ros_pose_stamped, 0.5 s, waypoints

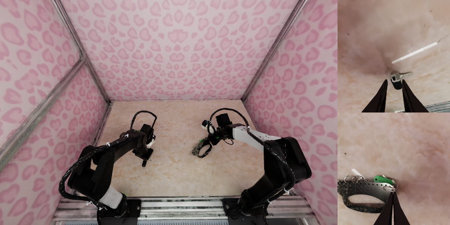R 361 -200 40, 30 27 -91, 66 -75 -1, 1. L 248 206 30, 0 -1 -100, -45 -89 1, 30. Camera -49 60 800, 64 0 -77, -1 -100 -1
right_pose: {position: {x: 0.3607, y: -0.2004, z: 0.0399}, orientation: {x: -0.915, y: -0.344, z: -0.195, w: 0.076}}
right_gripper: {position: 0.0015}
left_pose: {position: {x: 0.2480, y: 0.2062, z: 0.0296}, orientation: {x: 0.973, y: -0.231, z: -0.001, w: 0.006}}
left_gripper: {position: 0.0299}

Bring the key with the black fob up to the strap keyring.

right_pose: {position: {x: 0.3605, y: -0.2090, z: 0.0330}, orientation: {x: -0.915, y: -0.348, z: -0.191, w: 0.078}}
right_gripper: {position: 0.0000}
left_pose: {position: {x: 0.2478, y: 0.2065, z: 0.0303}, orientation: {x: 0.973, y: -0.231, z: 0.000, w: 0.005}}
left_gripper: {position: 0.0295}
